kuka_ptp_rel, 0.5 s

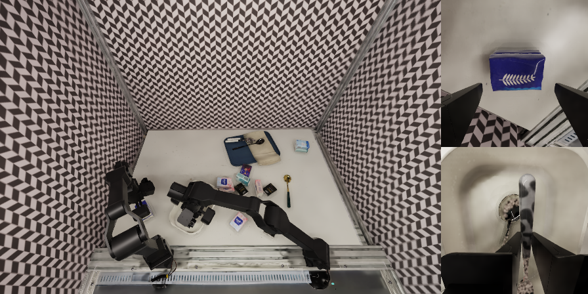R joints 71 140 130 -65 2 -81, 178 203 73, 11 24 -96, 46 85 26, 9. L joints 30 83 58 -65 -5 86, 194 433 93, -5 7 -100, -83 -55 0, 79. Camera -110 67 878, 63 0 -78, -1 -100 -1

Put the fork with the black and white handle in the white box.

R: PTP_REL {A1 -0.06, A2 2.83, A3 0.15, A4 0.57, A5 0.02, A6 -0.05}
R: GRIP(0.0)
L: GRIP(78.9)
